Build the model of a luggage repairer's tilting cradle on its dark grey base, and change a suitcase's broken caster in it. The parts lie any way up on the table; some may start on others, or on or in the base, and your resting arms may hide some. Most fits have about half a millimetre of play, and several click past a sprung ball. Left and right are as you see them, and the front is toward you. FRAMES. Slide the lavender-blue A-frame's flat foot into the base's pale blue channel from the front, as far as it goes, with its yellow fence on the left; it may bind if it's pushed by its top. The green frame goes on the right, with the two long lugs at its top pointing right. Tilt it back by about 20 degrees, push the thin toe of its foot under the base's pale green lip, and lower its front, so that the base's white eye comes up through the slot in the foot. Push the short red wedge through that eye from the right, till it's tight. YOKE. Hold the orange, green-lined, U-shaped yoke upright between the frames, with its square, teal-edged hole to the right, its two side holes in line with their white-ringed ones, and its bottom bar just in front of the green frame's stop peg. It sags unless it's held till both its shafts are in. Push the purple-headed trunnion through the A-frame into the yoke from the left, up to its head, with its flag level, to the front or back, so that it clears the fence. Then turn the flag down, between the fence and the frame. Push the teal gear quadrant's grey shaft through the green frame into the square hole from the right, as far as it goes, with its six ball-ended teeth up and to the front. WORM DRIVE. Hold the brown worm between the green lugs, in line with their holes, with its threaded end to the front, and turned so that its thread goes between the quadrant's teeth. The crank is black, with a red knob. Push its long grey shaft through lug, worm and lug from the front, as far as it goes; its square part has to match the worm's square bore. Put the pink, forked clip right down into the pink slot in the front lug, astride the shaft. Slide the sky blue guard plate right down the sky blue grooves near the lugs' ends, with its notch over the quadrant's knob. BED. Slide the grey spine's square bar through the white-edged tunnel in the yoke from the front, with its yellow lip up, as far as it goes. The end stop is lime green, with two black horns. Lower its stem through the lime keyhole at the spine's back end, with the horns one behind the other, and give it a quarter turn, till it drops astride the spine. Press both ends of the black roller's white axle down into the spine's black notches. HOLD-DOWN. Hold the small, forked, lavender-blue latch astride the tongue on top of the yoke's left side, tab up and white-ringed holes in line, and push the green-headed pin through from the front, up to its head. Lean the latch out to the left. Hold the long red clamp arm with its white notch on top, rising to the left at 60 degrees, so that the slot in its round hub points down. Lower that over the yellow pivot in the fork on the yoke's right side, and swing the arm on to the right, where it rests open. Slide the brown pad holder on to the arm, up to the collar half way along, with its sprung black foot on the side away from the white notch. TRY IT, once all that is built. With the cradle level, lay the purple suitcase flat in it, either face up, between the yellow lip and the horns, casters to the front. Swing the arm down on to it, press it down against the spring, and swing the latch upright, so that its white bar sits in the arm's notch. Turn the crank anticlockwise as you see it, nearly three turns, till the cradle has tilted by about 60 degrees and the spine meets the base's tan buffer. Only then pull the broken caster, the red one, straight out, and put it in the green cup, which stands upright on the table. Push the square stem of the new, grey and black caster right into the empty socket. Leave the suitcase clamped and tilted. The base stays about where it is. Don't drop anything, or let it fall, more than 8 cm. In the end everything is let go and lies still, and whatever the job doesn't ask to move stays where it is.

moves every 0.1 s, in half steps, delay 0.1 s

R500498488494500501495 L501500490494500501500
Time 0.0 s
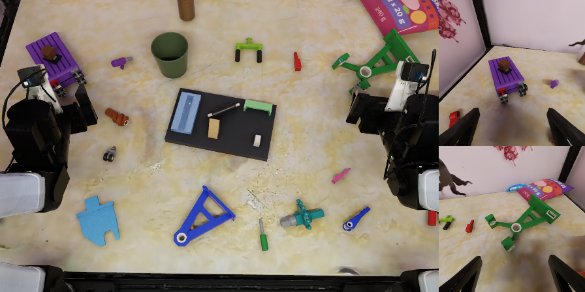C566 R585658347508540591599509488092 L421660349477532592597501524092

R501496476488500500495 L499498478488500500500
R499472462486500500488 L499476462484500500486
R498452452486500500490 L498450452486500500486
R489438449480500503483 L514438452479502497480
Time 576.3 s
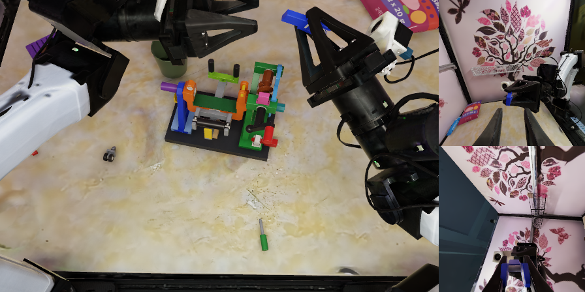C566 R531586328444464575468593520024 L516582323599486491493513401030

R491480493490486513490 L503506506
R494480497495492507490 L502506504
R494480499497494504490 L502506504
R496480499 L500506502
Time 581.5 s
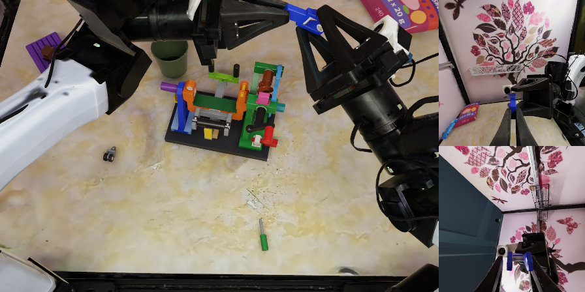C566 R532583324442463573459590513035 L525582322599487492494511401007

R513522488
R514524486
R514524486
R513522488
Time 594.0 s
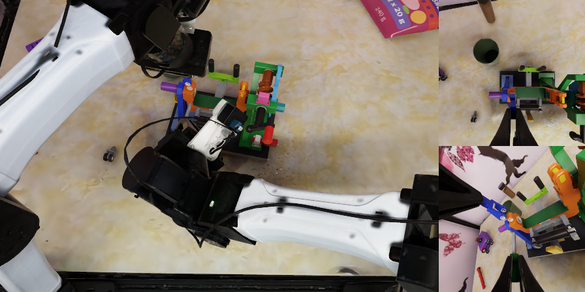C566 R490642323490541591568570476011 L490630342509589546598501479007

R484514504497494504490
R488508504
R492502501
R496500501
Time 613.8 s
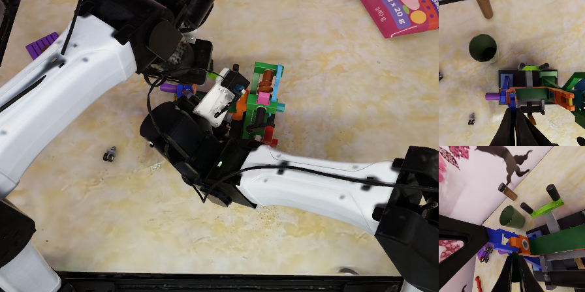C566 R491644337487543589568570477011 L490635341509589545597501478007

R506498503 L501500510
R506498503 L501500510
R506498503 L501500510
R506498503 L501500508
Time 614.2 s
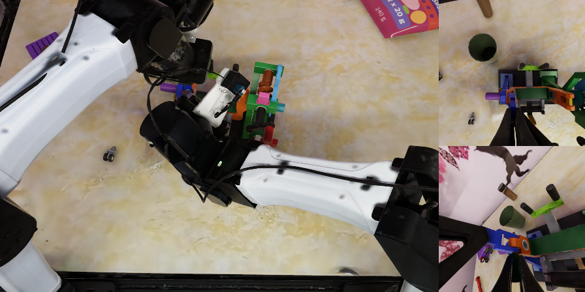C566 R491644337487543589567570476011 L490635341509589544597501478007

R506498503 L501500506
R506498503 L501500506
R506498501 L501500506
R504498501 L501500504
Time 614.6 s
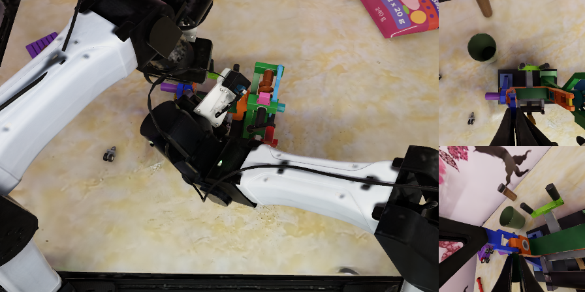C566 R491644337487543589566571476011 L490635341510590543597500478007

R504498499
R504498499
R504498499
R504498501
R504498501
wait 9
R504498501
R507496505
R509496507502502500490
R509496509
R511496511504504498490
R514496512
R516496514504504498490
R516496518504506499490
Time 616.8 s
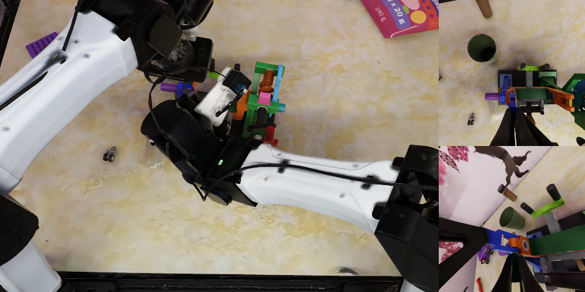C566 R492644338487543590566571476011 L490635342510589544597500478007

R519496520504506499490
R521496522504508499490
R521496520504508499490
R521496520504508499490
R521496520504508499490
R521496520504508499490
R521494520504508499490
R521494520504508499490
R521494520504506499490
R521494520504506499490
R514498512502504500490
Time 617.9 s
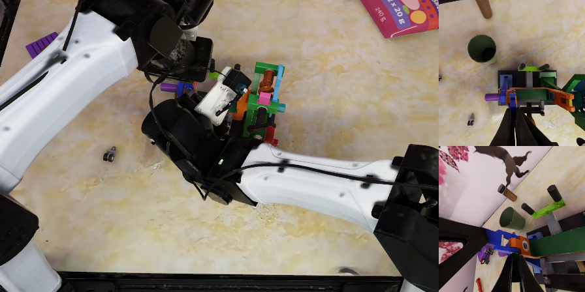C566 R492644338487542590567571476011 L490635342510589544598500478007

R507500505500502500490
R502500504
R500500502498500500490
R500500502498500500514
R500500502498500500511
R500500502498500500509
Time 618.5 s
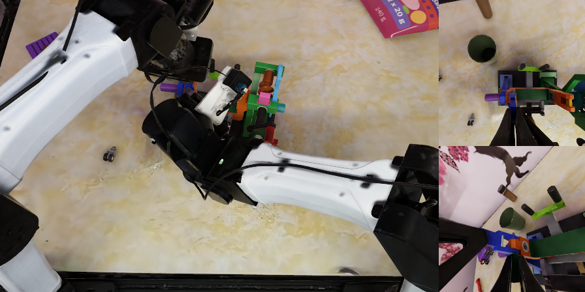C566 R493644339489542590567570476017 L490635342509589544598501478007

R485500496497494504500
R485500494497494504500
R485500496497494504500
R491496479496496502500
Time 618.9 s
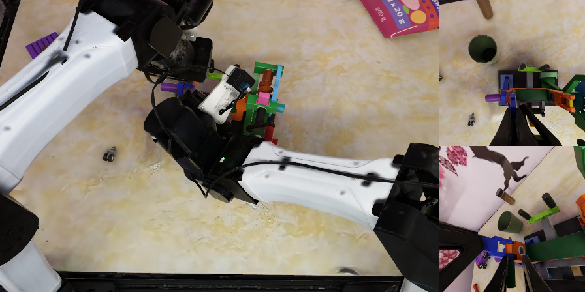C566 R494644339491542590567570475022 L490635342509589544598501478007

R496492468
R498490466
R501486464
R495482458
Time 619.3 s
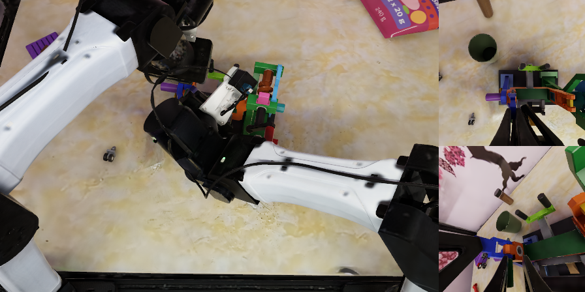C566 R495644338492543590567569473022 L490635342509589544598501478007

R492482457500494502500
R491482461501494504500
R495484464501494504500
R496486466501494504500
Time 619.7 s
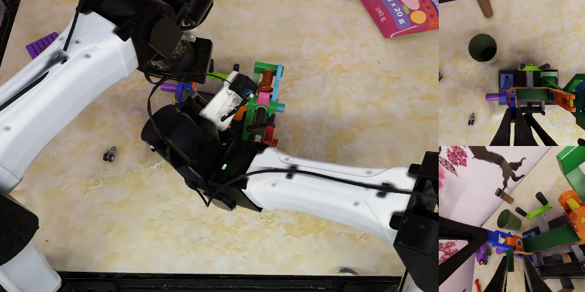C566 R495642335491544590567569473022 L490635342509589544598501478007

R493486465501494504500
R492486467502494504500
R492488473502494502500
R493492479500494502500
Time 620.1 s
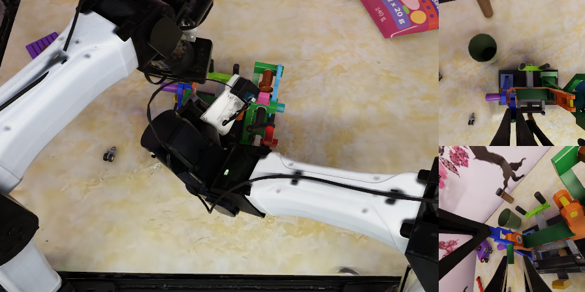C566 R495641332491543590567570473022 L490635342509589544598501478007

R493492481500494502500
R491492481501494504500
R491490481501494504500
R490490485501494504500
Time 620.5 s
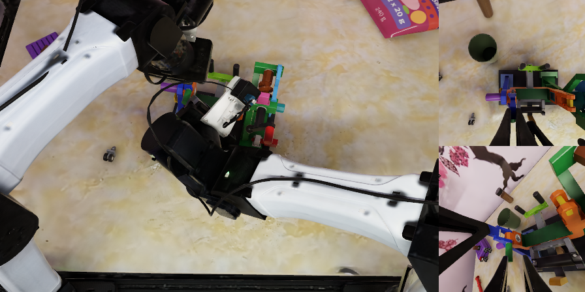C566 R495641331491543590567569474022 L490635342509589544598501478007

R491492491
R496500497
R496504499
R496502499
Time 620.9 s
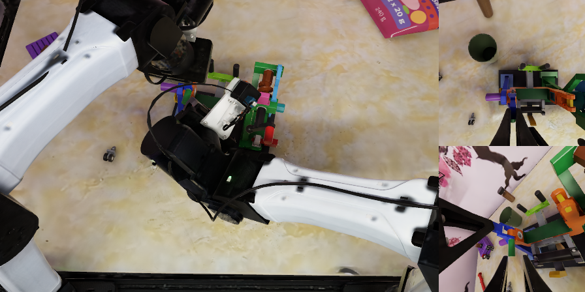C566 R495640330489543590567570475022 L490635342509589544598501478007

R494498501
R494498501
R496498501
hold
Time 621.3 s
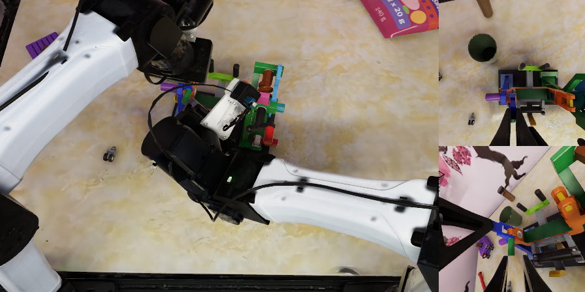C566 R495640330488543589567570475022 L490635342509589544598501478007

hold
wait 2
L504498503498502482494
L509494505495504462494
L504496503494502452494
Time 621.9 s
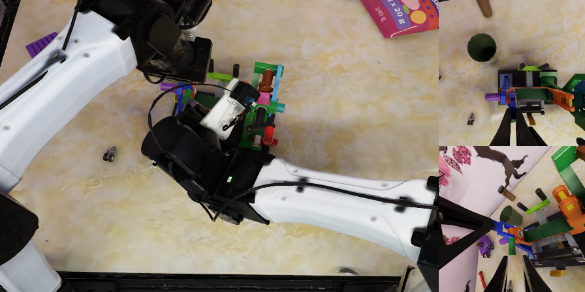C566 R494640330488543589566570475022 L490635342512590543598498478007

L502494502495502446494
L504494501495504448494
L502494502495504448494
L502494502495502448494
